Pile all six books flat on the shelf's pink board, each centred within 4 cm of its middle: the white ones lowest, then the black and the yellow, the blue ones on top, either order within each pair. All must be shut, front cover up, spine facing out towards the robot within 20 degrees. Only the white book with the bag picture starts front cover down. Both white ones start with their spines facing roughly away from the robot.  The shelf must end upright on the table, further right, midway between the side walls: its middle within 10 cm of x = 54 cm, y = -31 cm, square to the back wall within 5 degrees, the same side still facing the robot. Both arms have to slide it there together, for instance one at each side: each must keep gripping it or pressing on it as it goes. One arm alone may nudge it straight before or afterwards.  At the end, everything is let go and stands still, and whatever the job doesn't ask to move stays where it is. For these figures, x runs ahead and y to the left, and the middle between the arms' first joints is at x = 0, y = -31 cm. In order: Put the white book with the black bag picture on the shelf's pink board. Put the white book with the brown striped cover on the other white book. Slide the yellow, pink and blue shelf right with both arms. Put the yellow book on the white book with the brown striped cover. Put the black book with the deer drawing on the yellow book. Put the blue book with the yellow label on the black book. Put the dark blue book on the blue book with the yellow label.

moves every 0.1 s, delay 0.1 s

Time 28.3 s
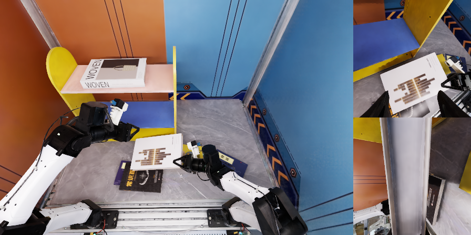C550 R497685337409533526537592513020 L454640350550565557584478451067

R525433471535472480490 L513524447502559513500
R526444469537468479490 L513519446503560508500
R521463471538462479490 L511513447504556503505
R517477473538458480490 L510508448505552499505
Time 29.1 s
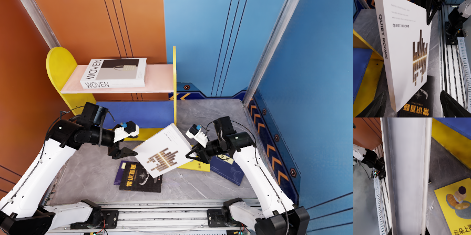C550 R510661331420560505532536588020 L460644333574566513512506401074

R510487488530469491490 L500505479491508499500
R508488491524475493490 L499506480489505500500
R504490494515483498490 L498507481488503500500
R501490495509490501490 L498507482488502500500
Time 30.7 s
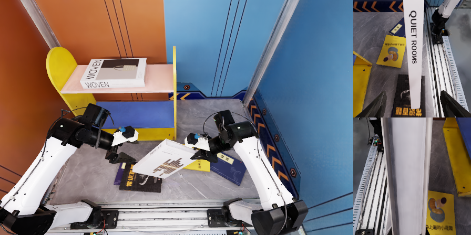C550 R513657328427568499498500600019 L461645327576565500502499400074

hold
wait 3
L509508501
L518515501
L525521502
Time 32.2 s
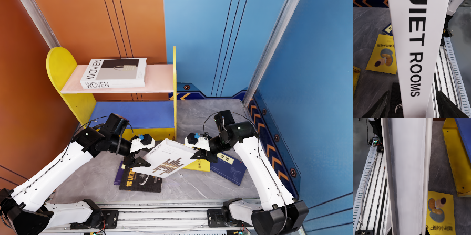C550 R513656328427568499499500600019 L473657327575566497501494400058

L500494504505498499500
L499494503504498499500
L499496501503499500500
L500498500501500500476
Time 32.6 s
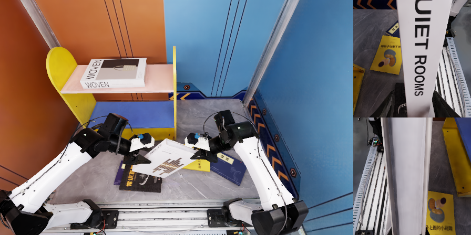C550 R513656328427568499499500600019 L473656328576565500502498400052

L500500500500500500476
L500500500500500500487
R500501498
R500501498
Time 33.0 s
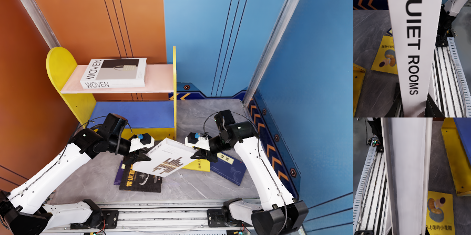C550 R514656329427568500500500600019 L473656327576565501502498400028

R500501498
R500501498 L500500501500500500479
R500501498 L500500500500500500479
R500501498 L501500500500500500487
R500501498 L501500500500500500490
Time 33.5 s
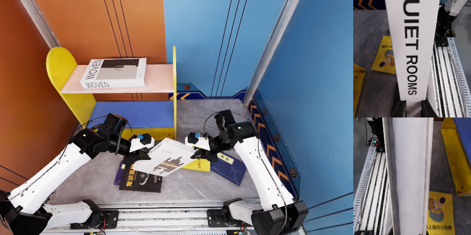C550 R514656329427568500500500600018 L473656327576565501502499400018

R501501499 L500500500500500500491
R501501499 L500500500500500500491
R501501499
R500501498
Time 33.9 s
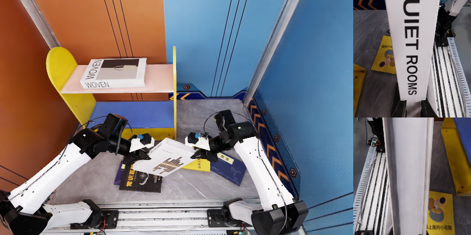C550 R514656329427568500500500600018 L473656327576565501502499400017

R500501498
R500501499
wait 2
R501501499499500499521
R501501500499500499521
R500501500500500499515
R500500503
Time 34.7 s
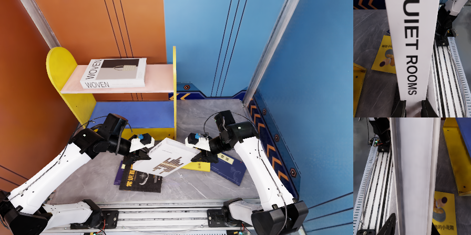C550 R514657328427568499499501600037 L473656328576566501503499400018

R500500503
R500500503
R500500503501501500533
R500500503501501500533
R500500503501500500519
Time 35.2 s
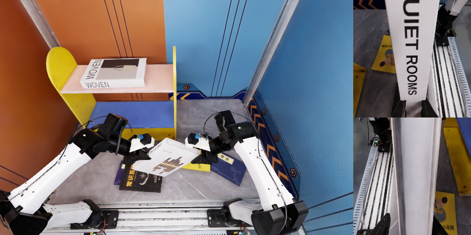C550 R514657328427568499499501600061 L473656328575566501503499400018

R500500502
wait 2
R504497501 L489490500
R508493501 L477480500
R511490500 L468470499
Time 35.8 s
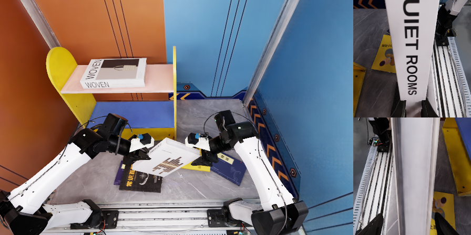C550 R514656328427568499499500600070 L471656328575566502504498400018

R513486500 L465463496501503499490
R509489498 L472469494496497495490
R504493496 L478478496491491491490
R501496495 L478478500485480484490
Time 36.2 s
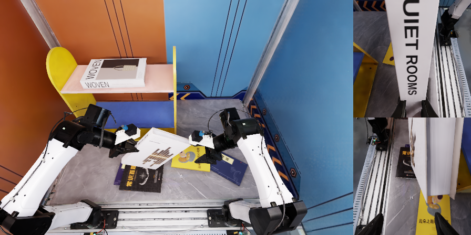C550 R517654329427569501500499600070 L462646331576565508509501400018

R500496496 L475470504482471477490
R500496498 L469460504478464468490
R500496498 L467452504476461461490
R500496499 L470446506477458457490
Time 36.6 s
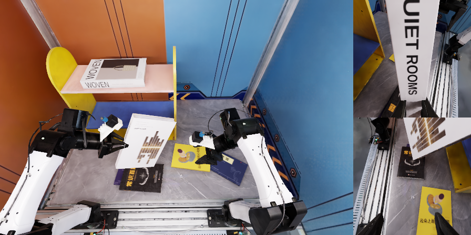C550 R518654328428569499499500600070 L452640333581553523537484408018

R499496499 L474443509478457455490
R499497499 L483437519480454457490
R498498499 L487433531482449460490
L490426541485443461490
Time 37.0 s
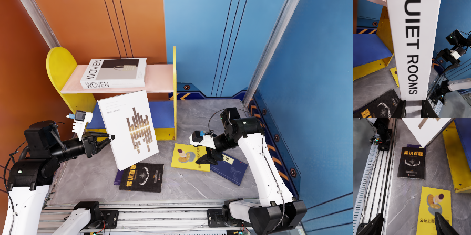C550 R518653328427569499499500600070 L443624333578526557560445443018

L487419547488437460490
L474411537494435452490
L463406527498434443490
L454411516500438437490
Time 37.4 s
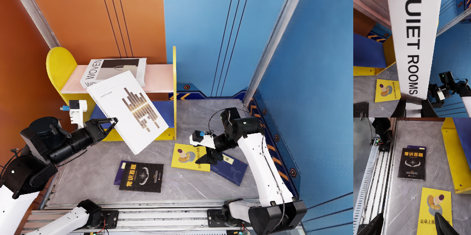C550 R518653328427568499498500600070 L448611338562520575558423472018

L447413507502443432490
L446428527503450440490
L449448548503459452490
L460472566503469470490
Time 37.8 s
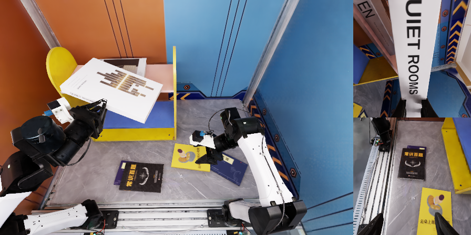C550 R518653328427568499498500600070 L442590343526500597519402495018

L482488568502483483490
L497490565503493489490
L502485562505498492490
L500479558508498493490
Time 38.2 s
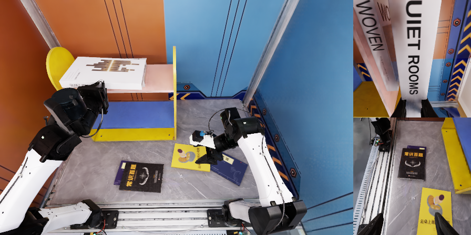C550 R518653328427568499498500600070 L436594368502505600506400505018

L498474557510498493490
L498474555510498494490
L499476553509497495490
L498482539507498496490
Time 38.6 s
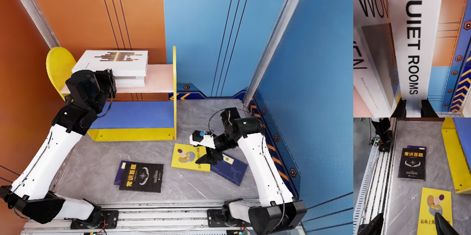C550 R518653328427568499499500600070 L436595389500506600503400506018

L497487525505498497490
L494493510503498497490
L493495503502497497490
L493500500500497497490
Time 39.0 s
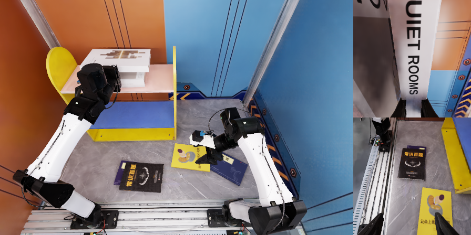C550 R518653328427568499499500600070 L437598398500508600502400508018

L493508500498497498490
L493507500498497499490
L493504500499497500490
L492495498501497500490
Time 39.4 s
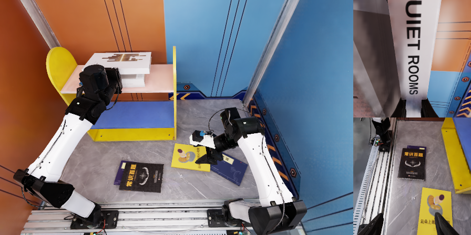C550 R518653328427568499499500600070 L437602399500511599500401511018

L492495499502497500490
L492494499502497500490
L492494498502497500490
L492495498502497500490
L494495498
L495495498
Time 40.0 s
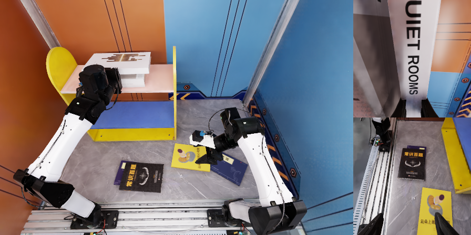C550 R518653328427568499499500600070 L437602399500511599500401511018

L495494498
L496495498
L498495498
L500495498
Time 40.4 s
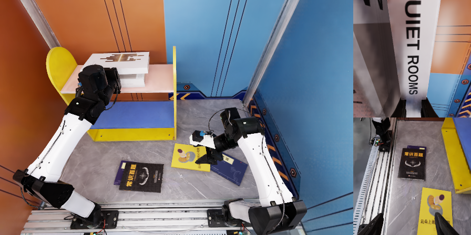C550 R518653328427568499499500600070 L436602399498511599500401511018

L501495499
L502496500
L502497500
L502497500
L502497500
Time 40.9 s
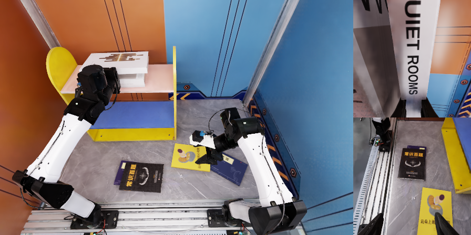C550 R518653328427568499499500600070 L435601398497511599500401511018

L502498500
L501498500
L501498500
hold
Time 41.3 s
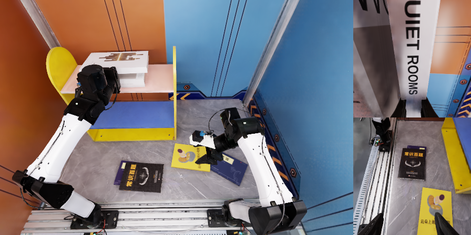C550 R518653328427568499499500600070 L435601398497510599500401510018

hold
R500510513502506497500 L501499501496501500514
R500519525504512495500 L501498501493501500506
R498528547510523495500 L501499503489500500519
R497531566515533495500 L502512507484500501515
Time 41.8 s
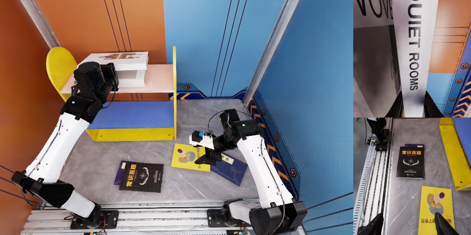C550 R518656329427569501503502600070 L435597397498508600499400508028

R494520579520542502500 L503530465483500502510
R493505589524549509500 L503542420483500502500
R493483586526550521500 L502540407486500502500
R494465580528550530500 L494513415494498500500
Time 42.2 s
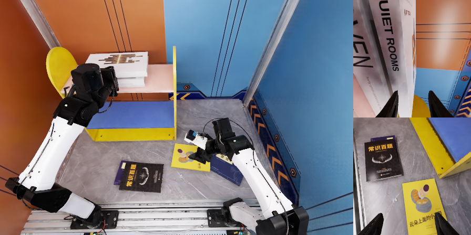C550 R515670345435569532538493592070 L438598384501518598501402518042

R493448575530548536500 L487517447496494500500
R491436571532547539500 L492546472491493503500
R484434579536549533500 L492577496488494506500
R480436586538552527500 L485585509491494506500
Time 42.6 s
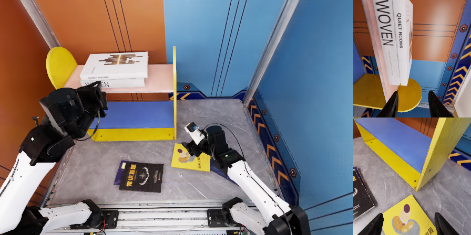C550 R512670359441550563570492571070 L435594361502511599496401512042

R478448575535554521500 L474583516497494503506
R483452559533554520500 L470574519502496501506
R491442538533548521495 L472568521505499500507
R499440525531542522495 L476566522506501500500
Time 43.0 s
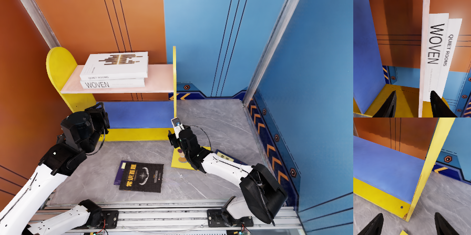C550 R498673377466532589591486539070 L427622363494519598499402519047

R510446515524532520500 L478566523507502500506
R514453510518523517500 L479566522507503500500
R514459507514515515500 L478564522508503500506
R509464506512510512500 L477562521509503500500
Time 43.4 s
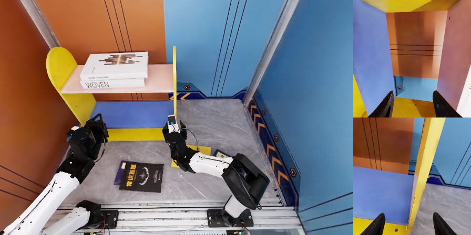C550 R496666382491513599599489511066 L415645368489515598499401515054

R505469505510508511500 L477562521509503500506
R504471504509506510500 L477562520509503500500
R502476504508505508500 L480552517510503500500
R501485502506503506500 L482541514512504500500
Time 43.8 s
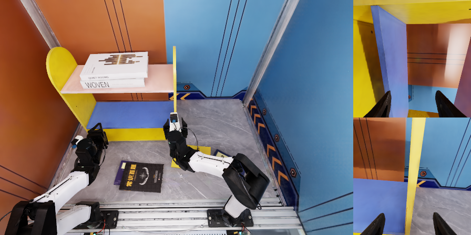C550 R498661383497507600600494504066 L404670374486512598499401512061

R499492501503501503500 L487524510513504500500
R499497500 L490513507512503500500
R498499500 L497499502510503501500
L501497499507503501500
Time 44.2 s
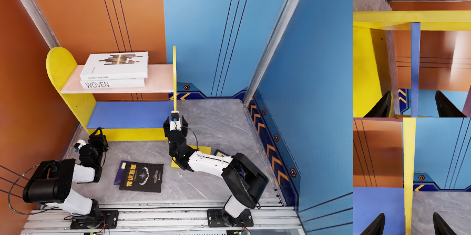C550 R499657383500502600600499500066 L398685379487507599498400507061

L502501497503502500500
L501510497
L500518497495501499500
L500521497493501499500
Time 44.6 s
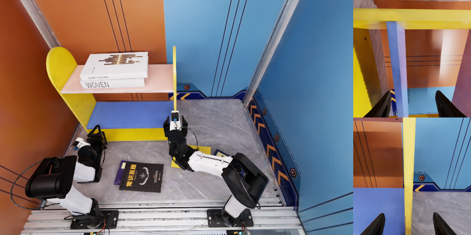C550 R499657383500502600600499500066 L398680380488495599500400495061

L500520497493501499500
L499513498495500500500
L500509500497500500500
L500507500
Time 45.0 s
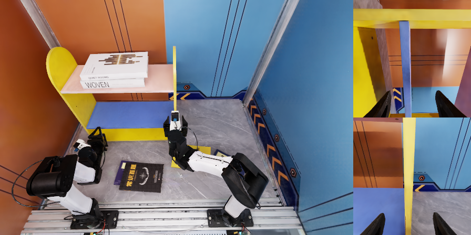C550 R499657383500502600600499500066 L398683379489499599499400499061

L500506500
hold
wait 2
R500501515 L499501516
R500501530 L499500531
